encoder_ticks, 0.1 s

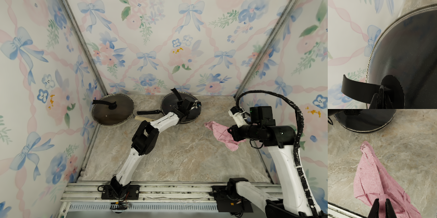R joints 3 61 82 -77 -9 -14, 232 -264 289, 53 19 -82, 34 -94 0, 9. L joints -42 135 114 -8 -31 54, 535 -68 151, 89 -13 -44, -46 -29 -84, 6. Camera -118 78 882, 63 -1 -77, 1 -100 1
2082,2742,2979,1173,1940,1894,9,1567,3587,3341,1952,1694,2657,6

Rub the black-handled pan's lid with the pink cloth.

2082,2742,2979,1173,1940,1894,0,1573,3604,3361,1935,1708,2657,0
